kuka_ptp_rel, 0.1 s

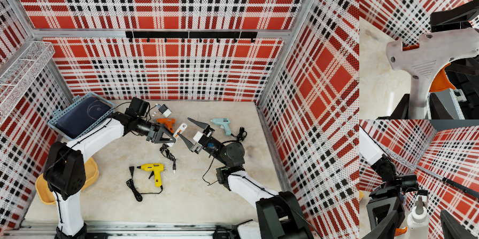R joints 17 76 31 68 -40 -18, 313 -96 328, 49 82 31, 64 -58 51, 58. L joints -28 113 93 -32 76 6, 319 -48 245, -32 -93 -19, -70 10 70, 26. Camera -116 -71 894, 64 -1 -77, 0 -100 1

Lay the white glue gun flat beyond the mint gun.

R: PTP_REL {A1 0.03, A2 0.00, A3 0.01, A4 -0.05, A5 -0.11, A6 -0.02}
R: GRIP(14.6)
L: PTP_REL {A1 0.03, A2 0.00, A3 -0.03, A4 0.16, A5 -0.05, A6 -0.11}
L: GRIP(0.0)
